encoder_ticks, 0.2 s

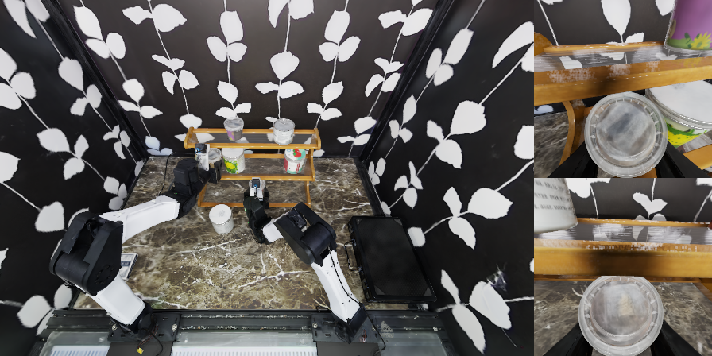R joints 43 132 66 53 39 7, 483 -24 76, 99 1 -17, 1 -100 1, 58. L joints -20 101 62 26 -8 -1, 509 146 213, 95 -20 -24, -21 -98 0, 58. Camera -54 -59 797, 64 -1 -77, 0 -100 1
2541,3548,2798,2650,2497,2133,58,1817,3201,2753,2343,1959,2035,58

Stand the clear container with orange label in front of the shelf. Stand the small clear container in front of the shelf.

2544,3543,2791,2654,2501,2133,43,1817,3190,2738,2342,1957,2035,43
